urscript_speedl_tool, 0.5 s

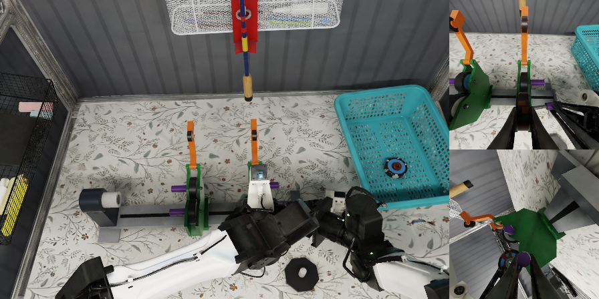R 99 808 332, -76 33 56, 1 86 -50, 17. L 23 742 323, -2 65 76, 100 1 1, 18. Camera 924, -6 85 53, 100 7 0

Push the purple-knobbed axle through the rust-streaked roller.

speedl(in_tool([-0.004, -0.003, -0.005, 0.00, 0.00, 0.00]), a=5) # right
rq_move(217) # right
speedl(in_tool([0.000, 0.000, 0.000, 0.00, 0.00, 0.00]), a=5) # left
rq_move(214) # left
